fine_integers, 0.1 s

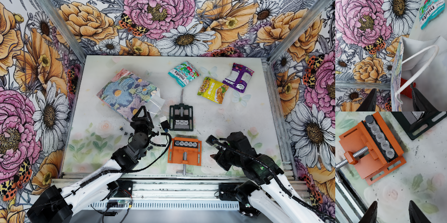R 167 -163 133, 27 37 -89, 82 -58 0, 41. L 317 149 209, 98 -3 -18, -18 -28 -94, 45. Camera 58 51 912, 35 0 -94, 4 -100 1
16664,-16347,13263,-25413,-13123,-6154,4118,31720,14913,20924,-15524,11989,-13322,4537

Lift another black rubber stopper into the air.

16663,-16348,13248,-25399,-13116,-6152,4174,32379,14924,20840,-16241,11156,-12415,4624
